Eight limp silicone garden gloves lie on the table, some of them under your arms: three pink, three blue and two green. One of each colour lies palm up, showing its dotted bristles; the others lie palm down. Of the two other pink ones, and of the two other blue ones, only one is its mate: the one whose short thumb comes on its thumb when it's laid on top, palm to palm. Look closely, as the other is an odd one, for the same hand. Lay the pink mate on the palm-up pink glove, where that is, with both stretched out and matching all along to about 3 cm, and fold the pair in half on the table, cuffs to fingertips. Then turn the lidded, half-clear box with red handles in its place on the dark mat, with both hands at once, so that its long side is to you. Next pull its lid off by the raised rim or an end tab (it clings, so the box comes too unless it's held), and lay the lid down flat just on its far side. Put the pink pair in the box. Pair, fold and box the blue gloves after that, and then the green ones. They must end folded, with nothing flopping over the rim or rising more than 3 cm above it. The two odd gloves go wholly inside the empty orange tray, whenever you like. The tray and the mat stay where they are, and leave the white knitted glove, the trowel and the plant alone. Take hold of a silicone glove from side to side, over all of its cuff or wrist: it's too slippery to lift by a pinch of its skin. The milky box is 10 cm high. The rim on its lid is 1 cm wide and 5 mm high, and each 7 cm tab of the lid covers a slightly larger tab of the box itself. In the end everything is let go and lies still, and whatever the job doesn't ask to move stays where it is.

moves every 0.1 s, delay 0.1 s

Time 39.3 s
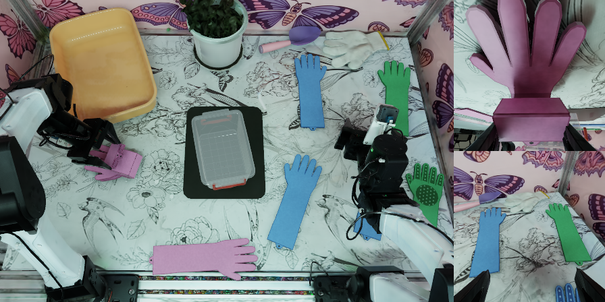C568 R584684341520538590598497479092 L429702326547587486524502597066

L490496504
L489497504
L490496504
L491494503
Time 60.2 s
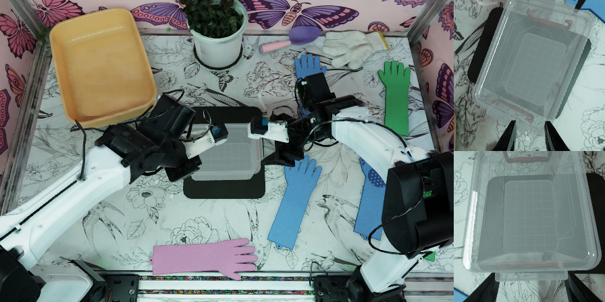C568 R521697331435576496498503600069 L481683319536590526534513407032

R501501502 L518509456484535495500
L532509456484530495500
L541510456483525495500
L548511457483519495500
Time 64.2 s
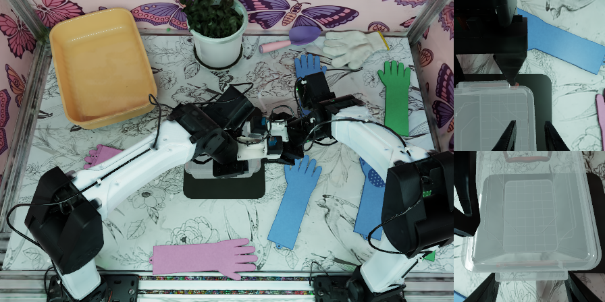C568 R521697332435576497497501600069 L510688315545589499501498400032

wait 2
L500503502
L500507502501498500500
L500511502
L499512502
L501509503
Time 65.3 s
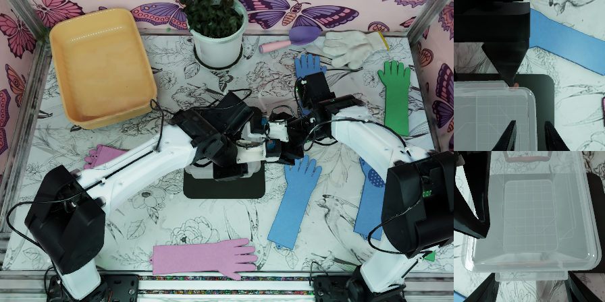C568 R521697332435576497497501600069 L511692315546589500502499400032

L500509502
L500507501
L499507501
L499507501
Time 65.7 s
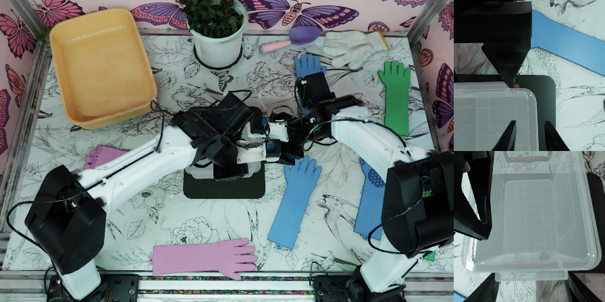C568 R521697332435576497497501600069 L511692315546589500502499400032

L499507501
L499507501
L499507501
L498507501
L498506500
L498506500
L498506500
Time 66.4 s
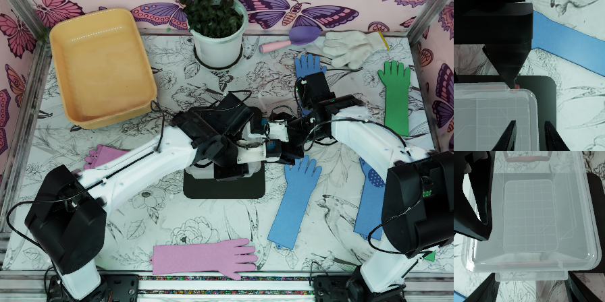C568 R521697332436576498497501600069 L511693315547589501502500400032

L498506500
L498506500
L498506500
L498506500
L498506500
L498506500
L498506500
L498503500
L498500500
L498500500499499502468
L498500500499499502468
L498500498499500502489
L499500499499500501492
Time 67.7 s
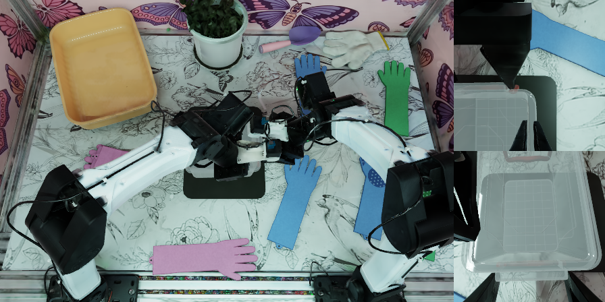C568 R521697332436576498498501600069 L511693315546589501502500400010

L498500499499500501492
L499500499499500501492
L498498499
L498497499
L499494499
L499492499
L499489500
L499486500
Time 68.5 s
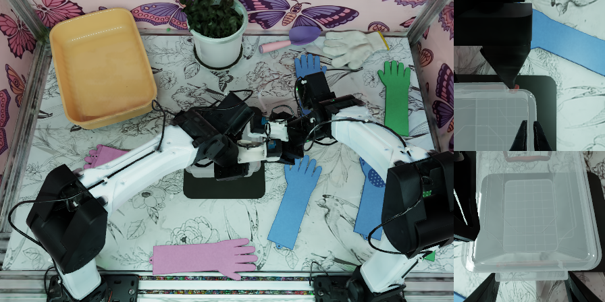C568 R521697332436576498498501600069 L511693315546589501502500400010

L499482500
L499478500
L499475500
L500472501
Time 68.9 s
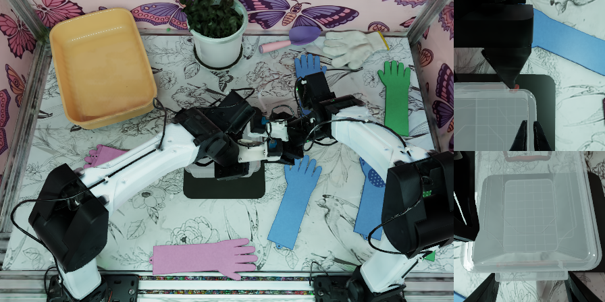C568 R521697332435576497498502600069 L511692315544590499502498400010

L501470502502499498492
R501500502 L501470503503500497492
R502500503 L501472503503500497492
R502500503 L501477502503500497492
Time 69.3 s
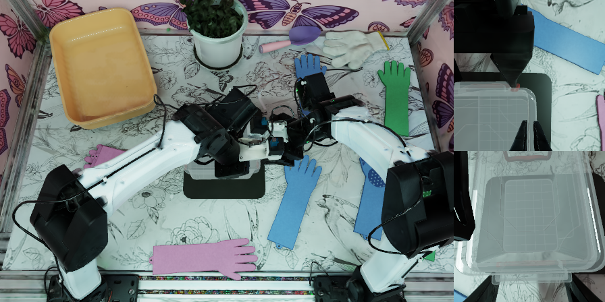C568 R521697331435576496498503600069 L510689314542591498503497400010

R501500503 L503479501503501496492
R501500503 L504479502503501495492
R501500503 L504480503503500495492
R501500503 L503480502503501495492
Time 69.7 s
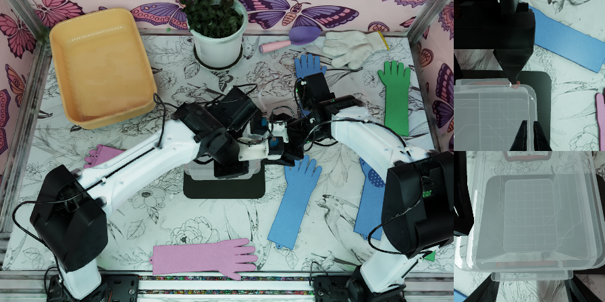C568 R521697331435576496497503600069 L510689314541591498503496400009

R501500503 L504481502503501495492
R501500502 L504483501503501495492
R501500502 L503485501503501496492
R501500502 L503491500502501497492
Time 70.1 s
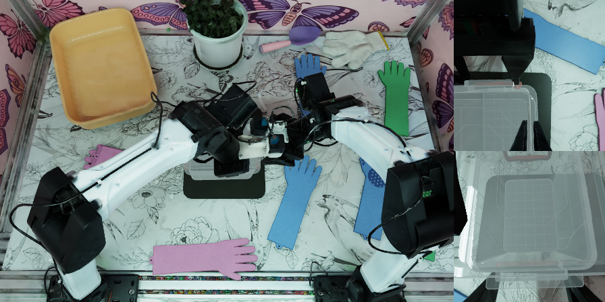C568 R521697331435576496497502600069 L510685315543590500503499400009

R501500502 L503497500
L502501499
L502502500
L501502500
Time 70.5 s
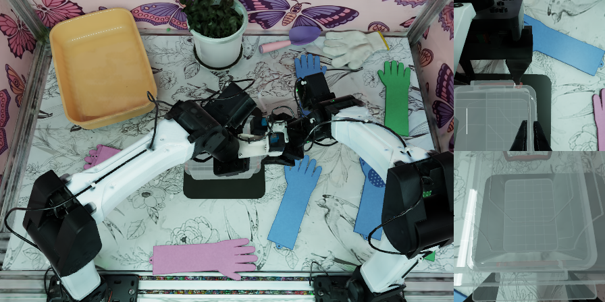C568 R521697331435576497497502600069 L511684315544590501503499400009

L501502501
L501502500
L500502500
L500502500
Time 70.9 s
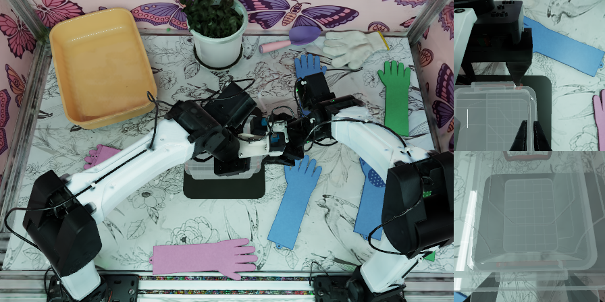C568 R521697331435576497497502600069 L511683315545589501502500400009

L499503500
L499502499
L499503499
R500500501500500500523 L499503499
R500500501500501500523 L499503499
R498498499499500502516 L499503499
